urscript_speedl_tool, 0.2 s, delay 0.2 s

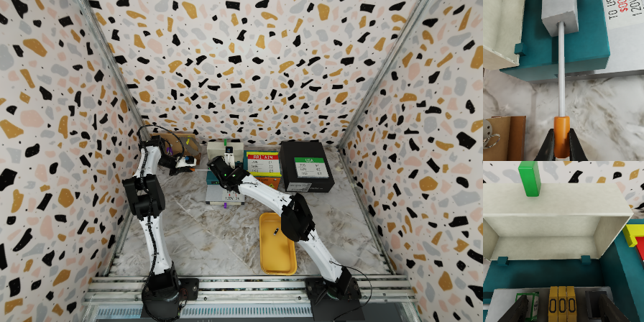R -40 752 578, 3 55 83, 100 0 -4, 68. L -238 793 586, 66 73 18, -2 26 -96, 14. Camera 905, 1 78 63, 100 -2 0

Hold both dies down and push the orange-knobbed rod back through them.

speedl(in_tool([0.000, 0.000, 0.000, 0.00, 0.00, 0.00]), a=5) # right
rq_move(73) # right
speedl(in_tool([0.004, -0.003, 0.002, -0.01, 0.01, 0.00]), a=5) # left
rq_move(230) # left
